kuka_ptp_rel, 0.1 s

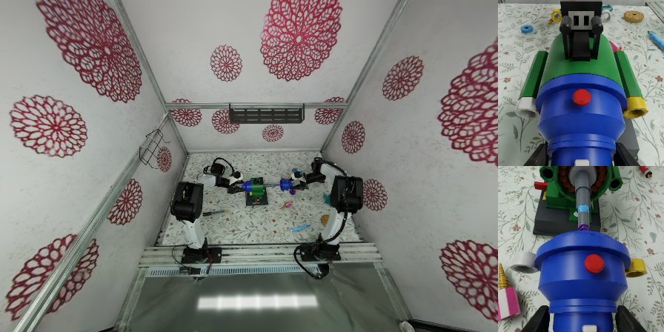R joints -8 114 82 -66 -56 -108, 360 -210 112, 5 82 -57, 99 4 15, 51. L joints -9 108 65 -24 63 64, 350 96 110, 3 -91 -42, -100 -3 0, 51. Camera -137 65 878, 65 -1 -76, -2 -100 0

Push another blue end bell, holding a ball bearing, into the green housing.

R: GRIP(10.5)
L: GRIP(9.9)
